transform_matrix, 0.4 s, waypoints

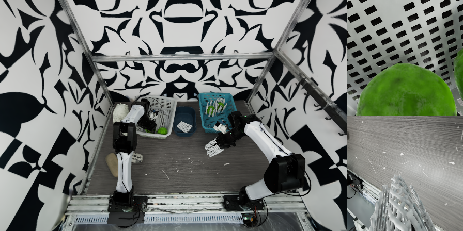R 246 -169 169, -9 57 -82, 12 -81 -58, 11. L 444 229 45, -2 -13 -99, -50 -85 13, 67. Camera -127 63 907, 63 0 -78, -1 -100 0
right matrix: 0.989 0.117 -0.086 0.246 0.145 -0.809 0.569 -0.169 -0.003 -0.576 -0.818 0.169; gripper: 0.011
left matrix: 0.863 -0.505 -0.024 0.444 -0.503 -0.854 -0.134 0.229 0.047 0.128 -0.991 0.045; gripper: 0.067

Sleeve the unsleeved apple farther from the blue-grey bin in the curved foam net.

right gripper: 0.012
left matrix: 0.849 -0.528 -0.006 0.444 -0.522 -0.837 -0.166 0.230 0.082 0.144 -0.986 0.091; gripper: 0.056
